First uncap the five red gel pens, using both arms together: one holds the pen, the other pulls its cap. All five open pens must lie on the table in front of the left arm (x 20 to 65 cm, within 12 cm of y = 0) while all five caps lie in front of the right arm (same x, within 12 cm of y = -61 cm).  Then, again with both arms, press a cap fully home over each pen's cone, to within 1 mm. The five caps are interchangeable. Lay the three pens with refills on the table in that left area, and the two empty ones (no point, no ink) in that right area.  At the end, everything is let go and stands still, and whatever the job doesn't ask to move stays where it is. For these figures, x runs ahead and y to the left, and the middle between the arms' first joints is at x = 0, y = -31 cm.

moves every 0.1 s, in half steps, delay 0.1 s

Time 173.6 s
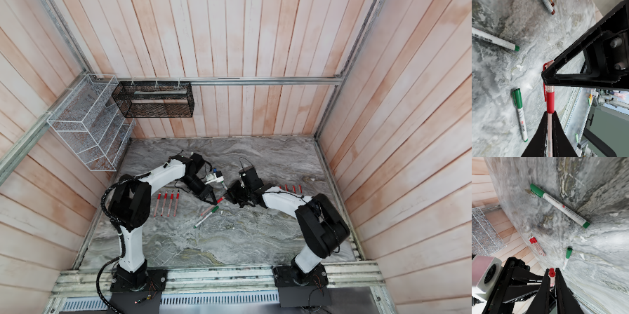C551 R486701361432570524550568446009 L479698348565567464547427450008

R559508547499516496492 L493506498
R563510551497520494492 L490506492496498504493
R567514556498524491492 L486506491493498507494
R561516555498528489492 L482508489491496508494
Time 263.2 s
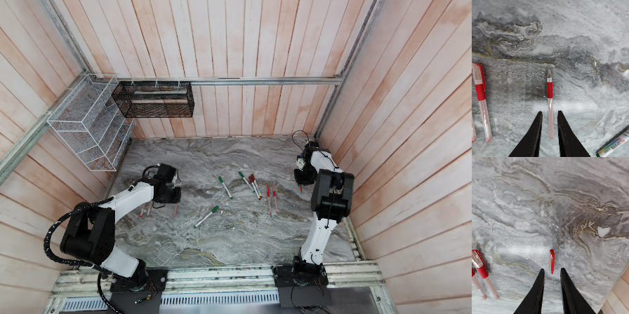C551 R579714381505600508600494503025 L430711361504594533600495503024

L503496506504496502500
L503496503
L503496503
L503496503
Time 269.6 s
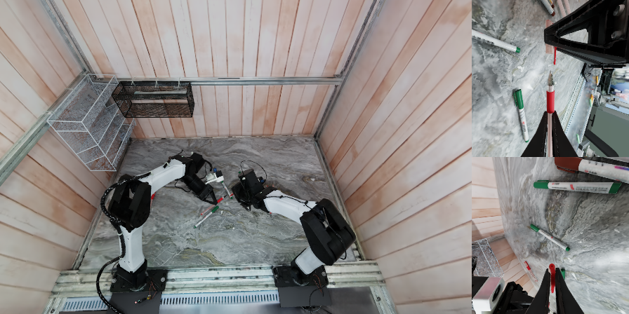C551 R497702368457576548547565439009 L479699349565567465547428449008

R498498504
hold
hold
hold
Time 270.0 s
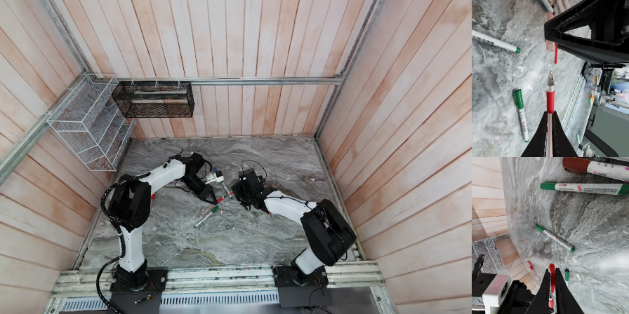C551 R497701369456574550545567441009 L479699349565567465547428449008

hold
R496502496
R492502494499498499492
R481502485499494499492
R471502477499490499492
R463502471499488499492
R462502470499488499492
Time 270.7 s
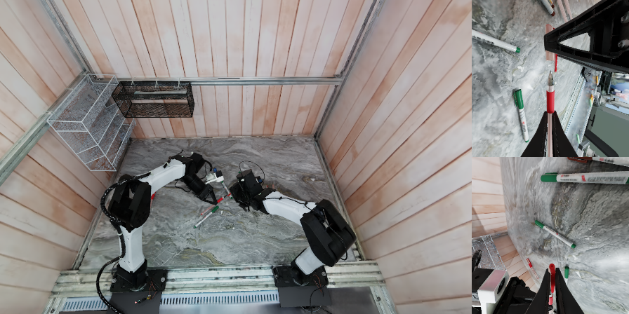C551 R494701367454574549547567443009 L479699349565567465547428450008

R462502470499492499492
R458504463497494500492 L501500504
R458506463496496501492 L501500504
R461508463493494504492 L501500504
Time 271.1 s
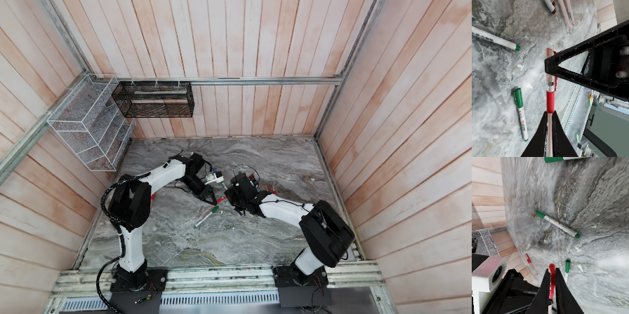C551 R489701363454574549549567445009 L478699348564568464548428450008

R457510458490488507492 L503500503
R457512458490484507492
R461512463490484507492
R461512463490484507492 L501500504
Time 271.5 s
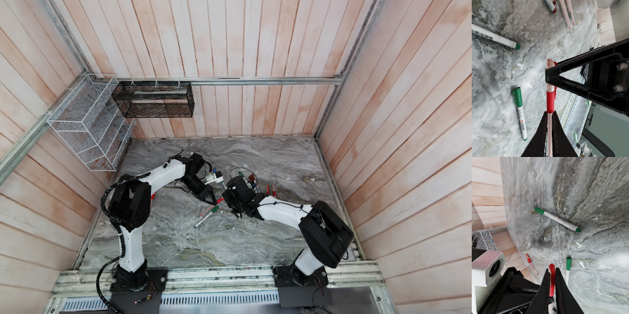C551 R487701361454574550548567444009 L478699348564567463549427451008

R462510464491484505492 L503500506
R463510466491482505492 L503500506
R463510466491482505492 L503500506
R463510466490482507492 L503498506
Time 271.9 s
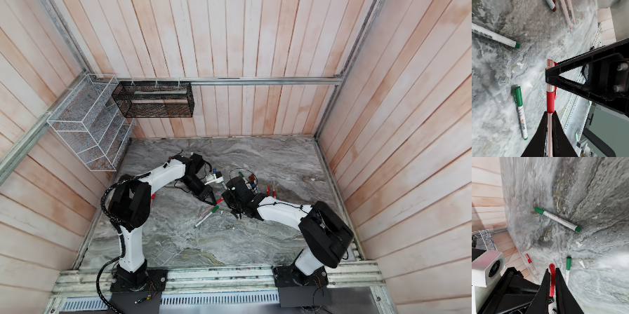C551 R487701361455574550547567443009 L478699348564568463549428451008

R467510470491484505492 L503498506
R473508476493484504492 L504498504
R488504490494488503492 L505498506
R500502500497492500492 L505496506
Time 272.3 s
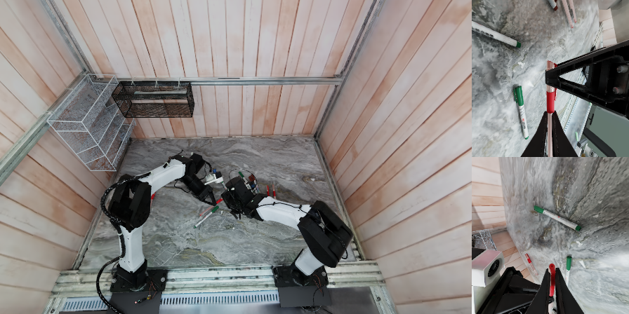C551 R486701360454574550547567443009 L478699348563568463549428451008

R504502502496492498492 L505496506
R504502502496492498492 L504496502
R501502499496492498492 L503496500
R499502496494492500492 L500496497
